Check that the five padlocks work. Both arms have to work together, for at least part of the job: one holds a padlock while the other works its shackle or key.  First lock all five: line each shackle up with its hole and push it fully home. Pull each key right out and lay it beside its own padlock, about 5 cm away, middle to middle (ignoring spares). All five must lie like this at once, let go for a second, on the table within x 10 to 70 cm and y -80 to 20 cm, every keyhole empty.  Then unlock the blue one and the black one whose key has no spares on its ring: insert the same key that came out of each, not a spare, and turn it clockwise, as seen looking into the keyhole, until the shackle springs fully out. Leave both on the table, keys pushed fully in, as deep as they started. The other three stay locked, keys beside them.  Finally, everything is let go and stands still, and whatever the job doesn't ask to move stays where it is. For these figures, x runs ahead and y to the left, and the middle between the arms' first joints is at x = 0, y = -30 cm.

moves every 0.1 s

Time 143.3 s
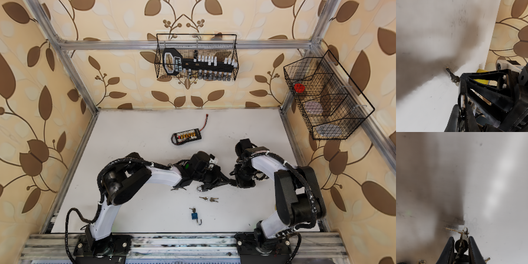C551 R544716346488599502513504401015 L533708347587550502550414509004

R494480513495498521490 L495479511503494493498
R493481513495499522490 L494478510503494493498
R493480513495500522490 L495478509502495493498
R493479512495500522490 L495478508502495493498
R494481510495501519490 L496483505502497494498
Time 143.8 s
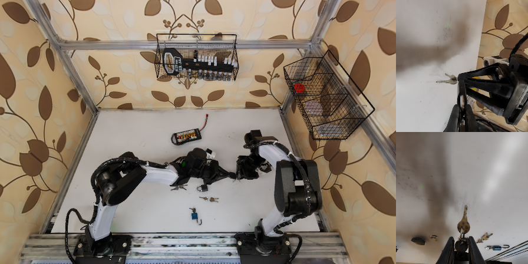C551 R543709352467594497516502401015 L532702351589544511544410508004

R495484507495501517490 L497488502501498495498
R496489503496502513490 L498492499500499497498
R496493501496503510490 L498496497
R496494500497503508490 L497497496
R496495500497503507490 L497497496
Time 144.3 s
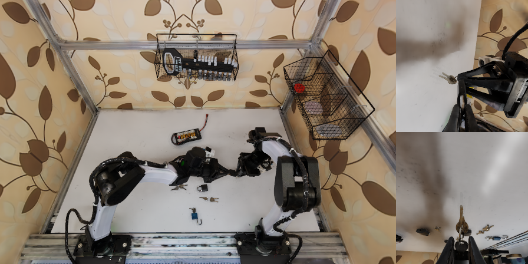C551 R542707353460591495517502401015 L531700353590543513542410508004

R496495500497503507490 L497498495
R497495500497503506490 L498498496
R498496501498503504490 L500499497
R499497502499503503490 L500499498
R499498502499502502490 L500500498
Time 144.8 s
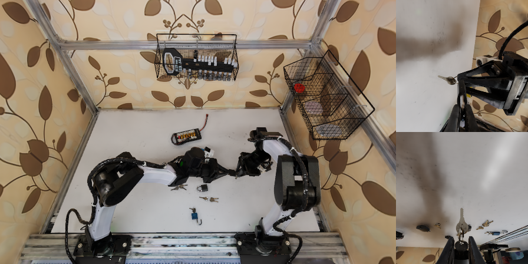C551 R542706353456589494516501401015 L531699352590541513541409508004

R499499501 L500501498
L500501498
L500502498
L500502499
L500502499
L500502499
L500502499
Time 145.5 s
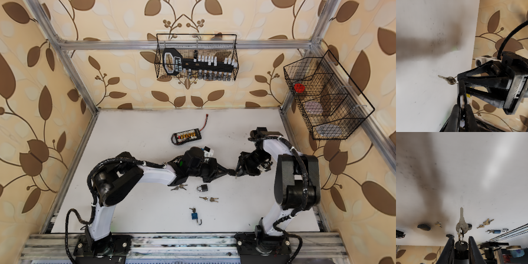C551 R542706353454589493515500401015 L531699353590541513540409508004

R502500500501501500490 L500502499
R503501501503502500490
R505502501506503500490 L500502499
R507504502509504500490 L500502499
R509504502512504500490 L500502499
R512505504513504499490
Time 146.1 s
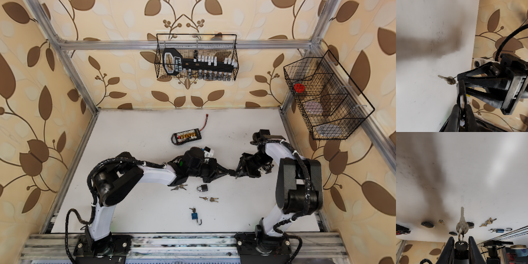C551 R542706352450587500510505401015 L531699352590541513540409508004

R513506505512503497490
R513506507512502496490 L499502502
R513506507510501494490 L499502502
R513506507508500493490 L499502501
R513506507507500492490
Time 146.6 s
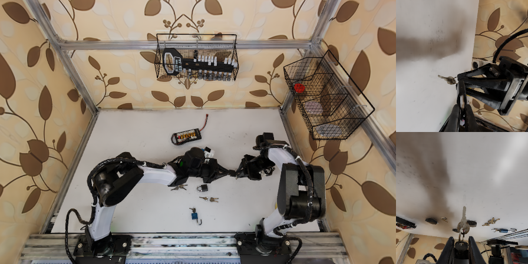C551 R542706352447585506506510401015 L531699352590541512540409508004

R513506506506500492490
R513506506506500492490
R513506505505499492490
R512505505504499492490
R512505505504499493490
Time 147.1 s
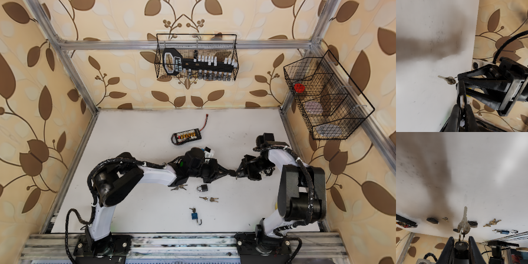C551 R542706352447584508506513401015 L531699352590541513540409508004

R512505504503500493490
R511505504503500493490
R510505504502500493490
R510505504502500494490
R510505504501500494490
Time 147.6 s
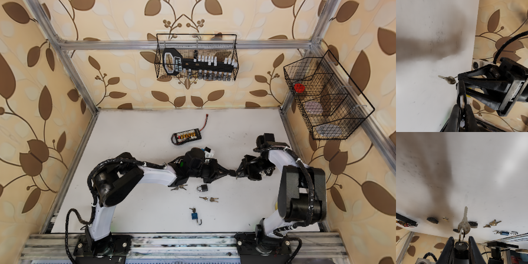C551 R542706352447584509507515401015 L531699352590541514540409507004

R510505504501501494490
R509504503501501494490
R509504503501501494490
R509505503500501494490
R509505503500501494490
R509505503500501494490
R509505503500501494490
R509505503500501494490
R510505503499501494490 L498501499
R511505503498501494490 L497500499
R512506503497500494490 L496499499
R513506504496500494490 L495499499
R513506505495499494490 L494498499
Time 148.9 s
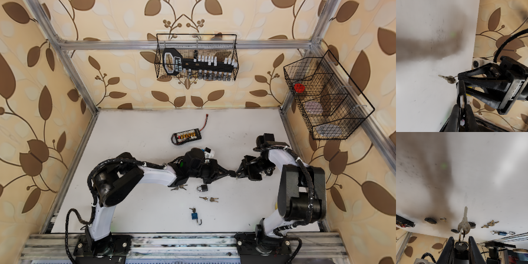C551 R542707352447585506509513401015 L531699351590541512541409508004

R513505506495499494490 L494497500
R513504506495500493490 L494497501
R513503506495500493490 L495496501
R513503506495500493490 L495496501
R512503506495499493490 L495496501
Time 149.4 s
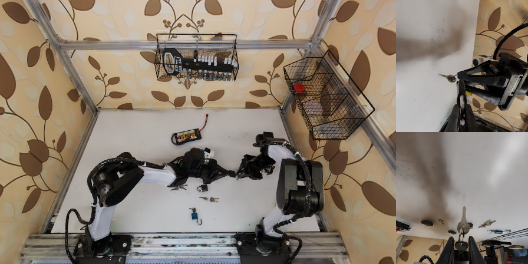C551 R543707352448586500512508401015 L531699351591541512540409508004

R511503505495499493490 L495496501
R511503505494499494490 L496497500
R503500502493498498490 L498497499
R493499494490496501490 L501492500
R489499488488496503490 L503490502503499498498
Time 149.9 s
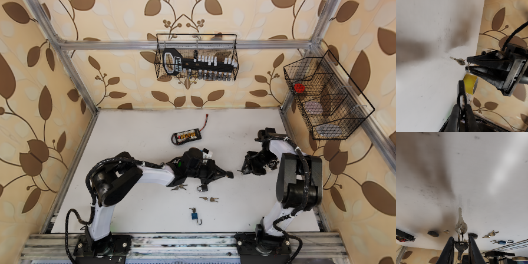C551 R550709357457590501512507401015 L529700351590543511542410510004

R488498486487496504490 L503491502503499498498
R487498486488496504490 L502496503
R487497486488496504490 L502498503
R486497485489496505490 L501498504
R486497486490497505490 L501498503
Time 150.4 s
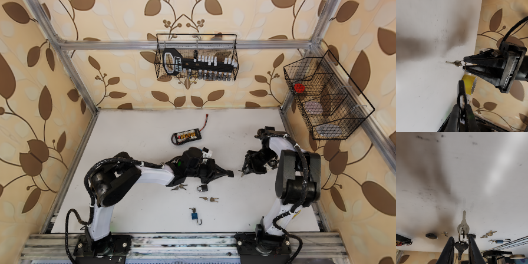C551 R550709357459591497513503401015 L529699351590542512541409510004

R485497486490497505490 L501498503
R485497486491497505490 L502498502
R487497488492498505490 L501498501
R490497489494499504490
R493497493496500504490
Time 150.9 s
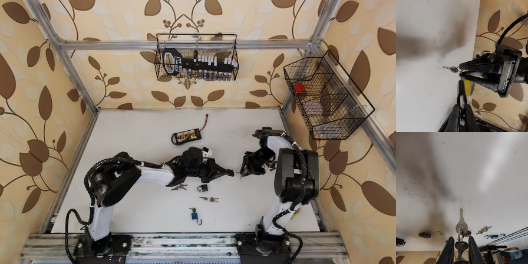C551 R548709354457590490516497401015 L529698352590541513540409509004

R495498496497500503490
R497499499
hold
hold
hold
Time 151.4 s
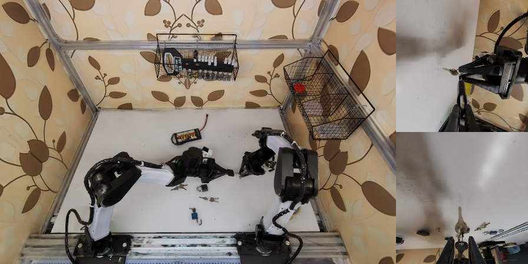C551 R547708354454588488516495401015 L529698352590541513540409509004

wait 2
R503501501501500499490
R505502501 L499500500
R509504501503501500490 L498499500
R513506502504502500490 L497499499
R515508501504502499490 L496498498
R515509498504502498490 L495498498
R513509488504501490490 L495498497
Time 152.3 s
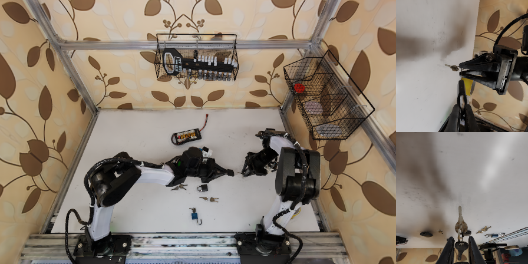C551 R550710354454589491515498401015 L529698352590541513540409508004

R513507480504500481490 L495498497
R515504473505501473490 L497507497499501503498
R516503473506501468490 L500516498498500505498
R513507476505503470490 L503526498497500508498
R509512480504505473490 L506536499497500510498
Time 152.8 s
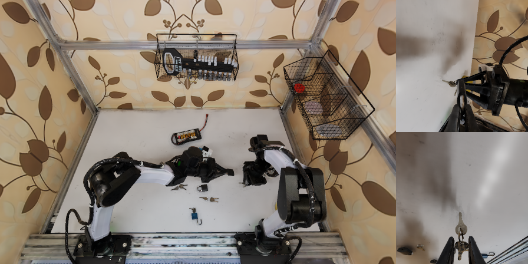C551 R550711343479598494520499402015 L529698353590542514541409507004

R501516489503506481490 L507545501496499512498
R495519496503507487490 L507553499495499514498
R493522500503507492490 L505551497495499514498
R492524502503507494490 L503545498495499512498
R493524502503506495490 L500535498496499509498
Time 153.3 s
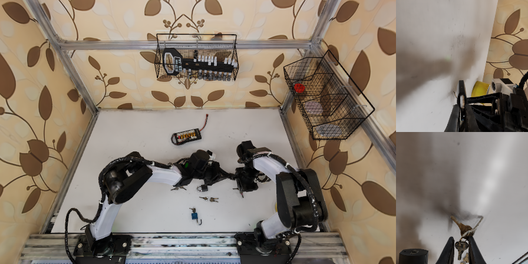C551 R544716340489599496519498402015 L533710353585550513550414510004

R494523501502506495490 L499529498497499507498
R494522498501505496490 L498524497497500506498
R491521497501505497490 L498521497497500505498
R492519497501504498490 L498519496497500505498
R495515496500504498490 L498518496497500505498
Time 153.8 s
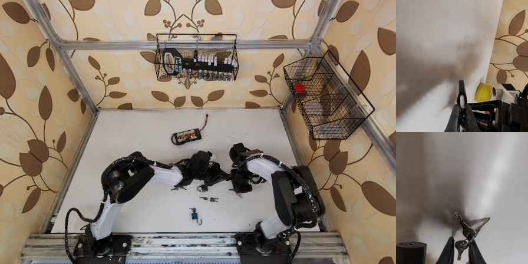C551 R540719340492600497517498402015 L532712353584552513551414510004

R498514497500504499490 L498518496497500505498
R499513498500504499490 L498518496497500505498
R500513498501503499490 L498517496497500504498
R501513498 L498513497498500503498
R501513498 L499506499
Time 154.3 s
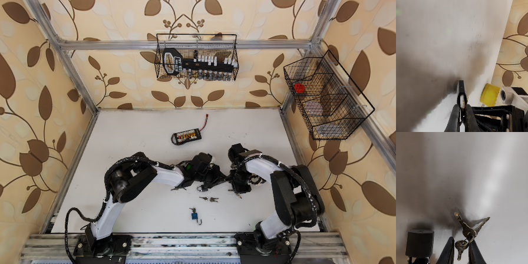C551 R540719340493600497516498401015 L532716352583555512554417512004

R501512498
R501512498
R501512498
R501512499
R501512498
R501512498
R501512498
R501512498
R501511498 L499500500500500500514
R501510498 L499500500500500500512
R501506498 L498501500500500500509
R501502498 L496503500
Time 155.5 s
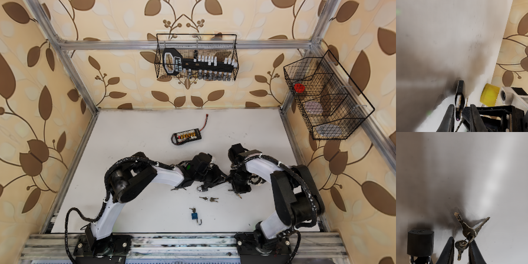C551 R540719340493600497516498401015 L532716352582555512554417512015

R501502498500502500525 L491504499
R501501499501502500525 L486506498
R501501500501502500520 L477505496
R502501500501502499500 L473501495
R503498501501502498500 L472482498
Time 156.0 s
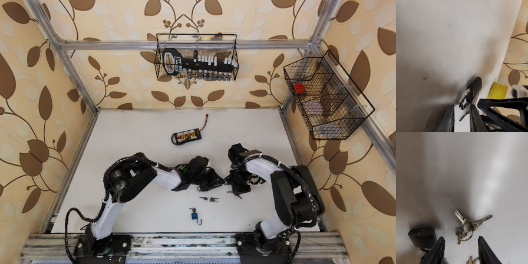C551 R539719340491600497516498401038 L528721350581558511556418513015

R503495501502502498500 L472468499501501497500
R503482501502502498500 L476451498501501497500
R503469503502503498500 L479440496501502497500
R503451505503503499500 L483435493500502500532
R503441502502503498500 L486437491498502503532
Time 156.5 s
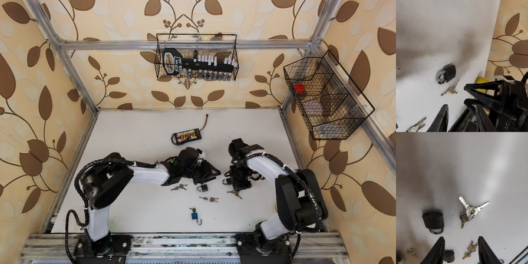C551 R538709341491600498516500401038 L520701351583555514553416511037

R505450496500503498500 L488443484493502510517
R507463492499503497500 L490446478491502516500
R508482489497502497500 L482462462487501528500
R507492491498502497500 L474480447484501538500
R505496496500502498500 L457506437483501548500
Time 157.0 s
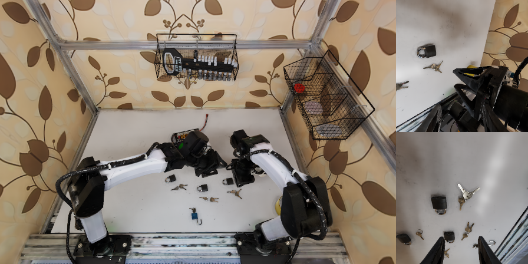C551 R539698340492600496516497401038 L522677343571570507568428514046

R504496500502502498500 L442524435483500554500
R504496502503502498500 L430544441485499556500
R504496502503502499500 L424555445488499557500
R503496502503502499500 L424561454491500551500
R503498502502502499500 L430558462495500544500
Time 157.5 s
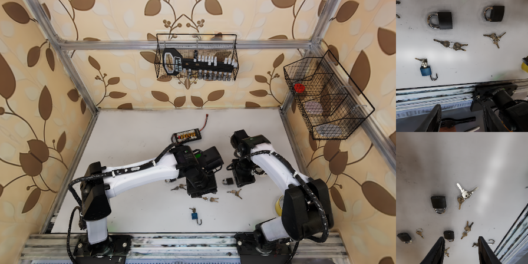C551 R539697339491600497515498401038 L507688321525597495596476515046

R503500502 L443561475497499533500
R503501502 L452568482498499527500
R502501502 L466566490499498519500
R501501501 L478559496500497512500
L487540499500497506500
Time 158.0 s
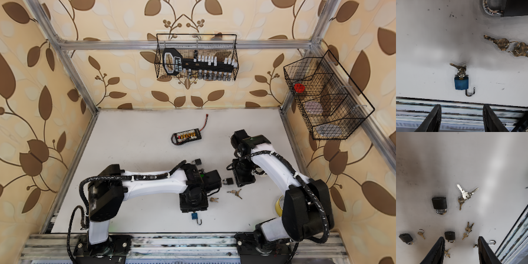C551 R539697340492600498514499401038 L496710315501600493599500513046

L491525499500497504500
L490514499500497504500
L487510498499497505500
L483510496498497507500
L481510495498497508500
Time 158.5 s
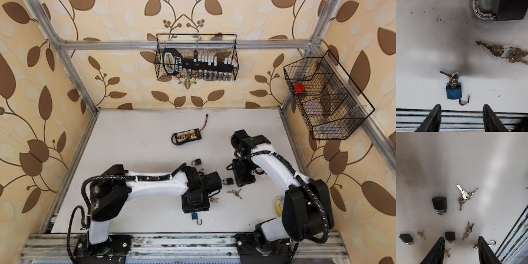C551 R539697340492600498514499401038 L498713317505600494599496513046

L481510495498497508500
L480509495498497508500
L483507496498498507500
L488504497499498506500
L492502498499499504500
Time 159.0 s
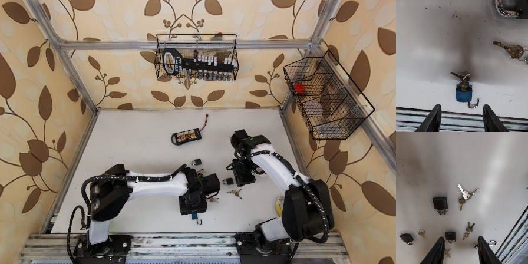C551 R539697340492600498514499401038 L495715315500600493599501515046

L495501499
L498501499
hold
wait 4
L503501499
L504503498
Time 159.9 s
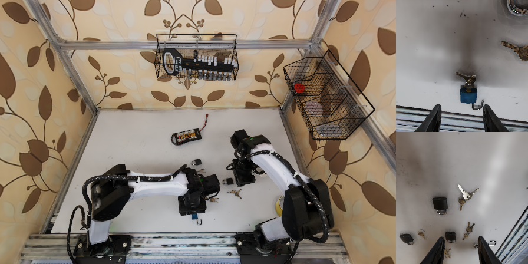C551 R539697340492600498514499401038 L493716315497600492599504515046

L507511496
L511517494
L511520495
L508521497
L505515500
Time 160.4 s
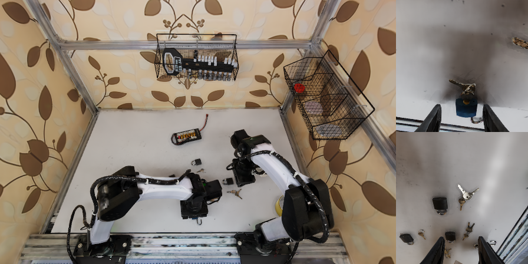C551 R539697340492600498514499401038 L494722313495600492599506515046

L505509501501499497500
L506504501501499497500
L505504501
L504504501
L504504501
L504504500
L504504501
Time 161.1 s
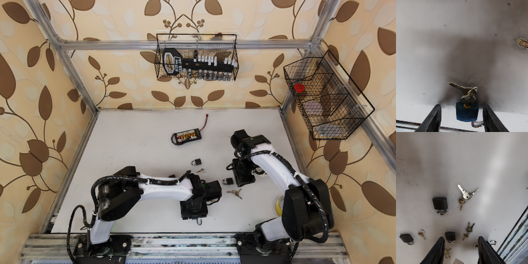C551 R539697340492600498514499401038 L494723313495600492599506516046

L504504501501500498460
L504504501501500498460
L501503500500500499474
L500503499500500500478
L499503499500500500478
L498503499500500500478
R497502504502494500494 L498499499
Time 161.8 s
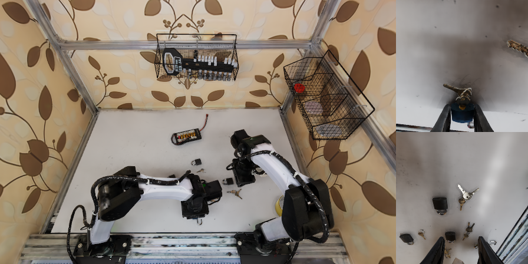C551 R539697340492600498514499401037 L496723314498600493599503516024

R493504508504488500494 L498494499
R480509518511471499500 L498480499
R469513527518455499500 L499467500
R460515533523443497500 L491459510498497500490
R456514537527437496500 L486453522497493498490
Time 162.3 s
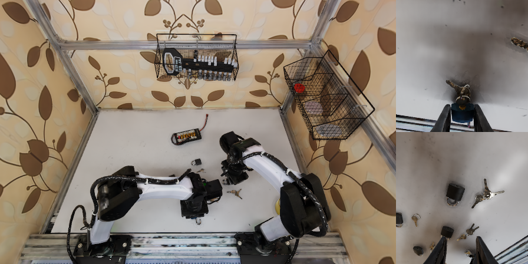C551 R530702345491599508553511416033 L494720314495600492598506517024

R450510538530435495500 L468457538493486497490
R446507537533434495500 L453463550490481496490
R442503533535434493500 L441470550487478495490
R439500531537434492500 L434476542485478494490
R436495526539435491500 L433477530484479492490
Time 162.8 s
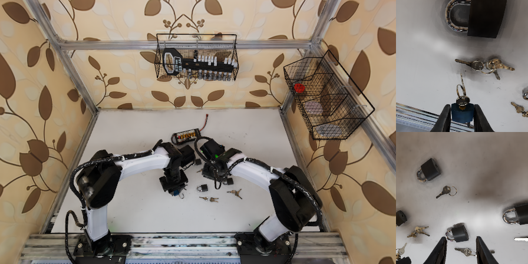C551 R510707352481594529597523488033 L472712336502598480587508549024

R433492523541436491500 L435475524485479489490
R431487516543438490500 L435473516487477486490
R429483511546439490500 L436472511488476483490
R428479504548441490500 L444473504490478483490
R428475499550443491500 L453474500492480483490
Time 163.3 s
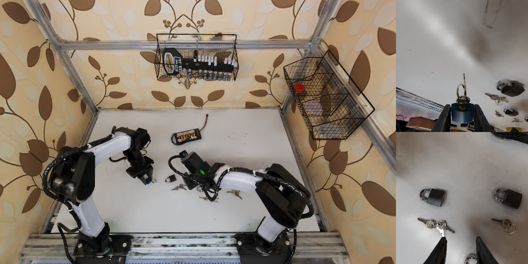C551 R486708351462581545574499567033 L442708346524593472562508578024

R429470492553446492500 L475478495495489486490
R430465486555447493500 L492481492497496489490
R432461479557451494500 L505483491499501491490
R434457474559453495500 L507484492500502493490
R442463483549465499500 L506485493500502494490
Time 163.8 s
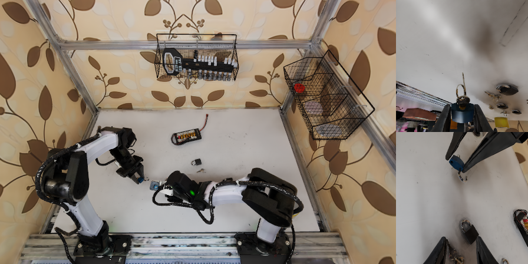C551 R463704339437560550515447583033 L437706346532590471556506582024

R450469495540475502500 L506485494500501495490
R464475508527487505500 L505485494500501495490
R471474513518493507500 L504487495501501496490
R476467512512497510500 L503491497500501497490
R479465510509499511500 L502496499
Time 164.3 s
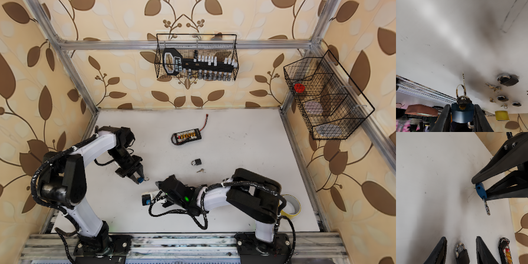C551 R455705338431552550497429570033 L438703344536589471557504582024

R484469507507499511500
R487473507506500510500 L501500503
R487474506505500509500 L500500504
R487475505505500509500 L500501503
R489477506505500508500 L500502502
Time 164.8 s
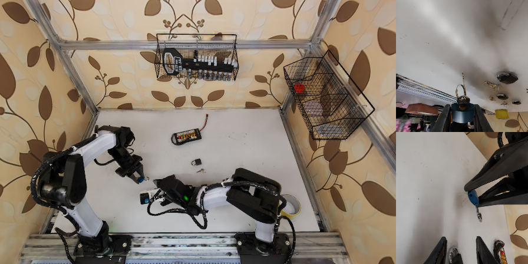C551 R453702339429548551500427568033 L438702344536588471558503582024

R492482505504500507500 L500502501
R495488503502500504500 L500502501
R497494501 L500502501
R499497500 L500502501
hold
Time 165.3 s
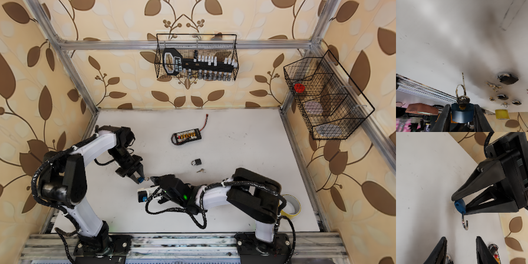C551 R451698340426543552504425566033 L438702344536588470558504582024

hold
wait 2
R498501501503499498500
R495502503506497497500
R489503507511495494500
R484506511515493492500
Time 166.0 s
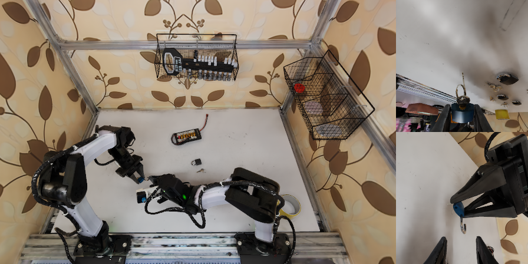C551 R449698341426542553500421561033 L438702345536588470558504582024

R485507510515493492500
R489506509513494493500
R493503505509496495500
R495501503505497497500
R497501502503498499500
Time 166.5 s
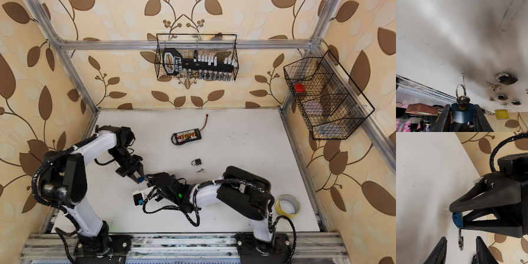C551 R445699343425540554491414551033 L438702345536588471558504582024

R499503501
R500504501
R500505501
R500506500500500499467
R500505500499500499467
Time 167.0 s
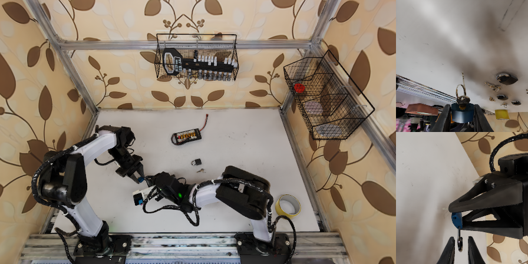C551 R445699343425539554490414550008 L438702345536588471558503582024

R500503499499500499487
hold
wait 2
R501499499495502504498
R502499498490505508498
R502500497480510514498
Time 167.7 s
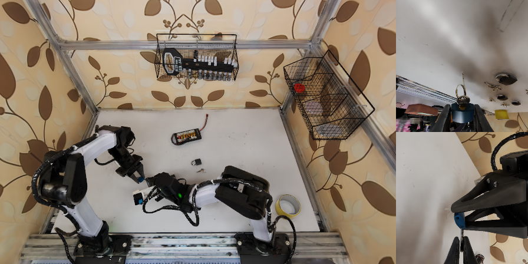C551 R445700343425540553494416554003 L438702345536589471558503582024

R503500496473514520498
R503500496468516524498
R503501496465518526498
R502501496464519527498
R502500496463519528498
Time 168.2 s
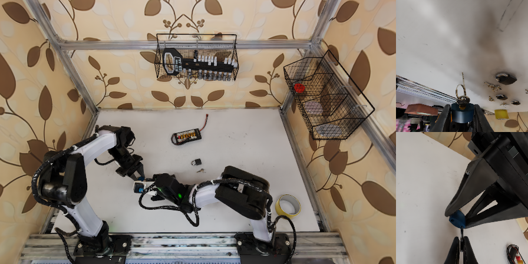C551 R445700343426541553525444579003 L438702345537588471558503582024

R502500496463519528498
R501500496463519528498
R501500495463520528498
R501500495463520528498
R501499495463520528498
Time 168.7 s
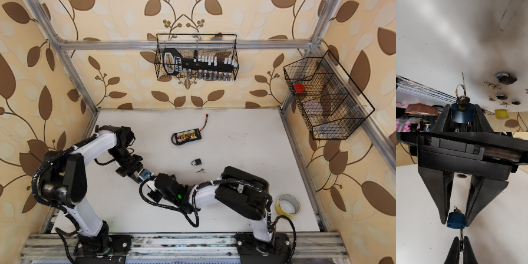C551 R445701342425541552555493584003 L438702345537588471558503582024

R500499496464520528498
R500499496464520528498
R500498496464520528498
R500498497464520528498
R500497497464520528498
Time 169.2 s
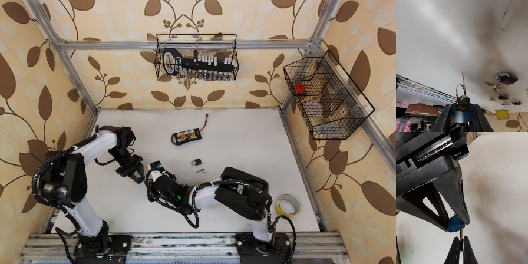C551 R444701341425541552566545560003 L438702345536588470558504581024

R499497497464520527498
R499497498464520527498
R499496498464520527498
R499496499464520527498
R499496499464520526498
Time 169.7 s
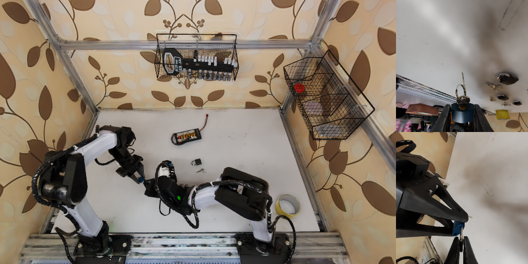C551 R443700340424540551555582516003 L438702345536589470558504581024

R499495499464520526498
R500496499469517522498
R500496499475515519498
R500497500484510512498
R499498500491507507498
